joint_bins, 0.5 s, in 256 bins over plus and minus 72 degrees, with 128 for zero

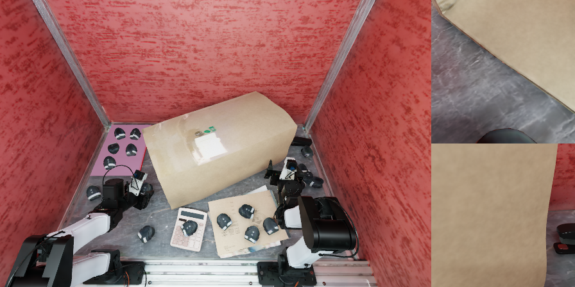R joints -1 91 14 75 6 3, 375 -333 142, 99 -13 -5, -13 -99 -2, 91. L joints -1 69 17 12 17 15, 298 246 53, 72 -32 -62, -42 -91 -2, 55. Camera -122 -45 878, 64 -1 -77, 0 -100 1

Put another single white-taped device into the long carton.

128 128 128 128 128 128 255 116 177 157 148 180 147 42
